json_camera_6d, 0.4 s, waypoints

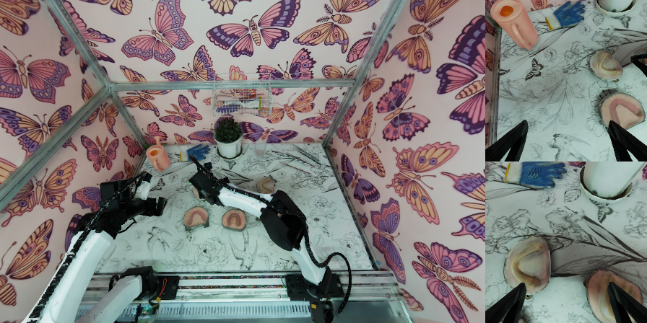R -133 112 816, -12 -6 99, 97 -22 10, 95. L -353 151 687, 8 -3 100, 98 16 -7, 95. Camera 798, -1 -64 -77
{"right": {"position": [-0.133, 0.112, 0.816], "rotation": [-0.212, -0.973, -0.086, 0.970, -0.220, 0.101], "gripper": 0.095}, "left": {"position": [-0.353, 0.151, 0.687], "rotation": [0.156, -0.987, -0.039, 0.985, 0.158, -0.072], "gripper": 0.095}}

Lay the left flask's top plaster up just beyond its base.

{"right": {"position": [-0.070, 0.105, 0.777], "rotation": [-0.205, -0.978, -0.045, 0.967, -0.209, 0.144], "gripper": 0.095}, "left": {"position": [-0.347, 0.156, 0.687], "rotation": [0.143, -0.990, 0.006, 0.986, 0.142, -0.085], "gripper": 0.095}}
